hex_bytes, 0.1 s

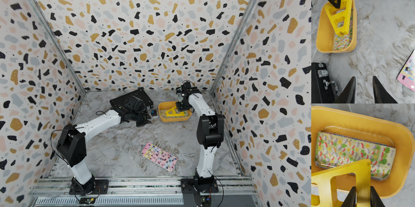R 187 761 581, -9 95 29, 95 0 30, 20. L -31 724 461, 63 74 24, 9 23 -97, 29. Camera 880, 1 77 64, 100 -1 0

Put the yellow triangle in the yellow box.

8808648277F67F783BFFF800800800800800800AD0
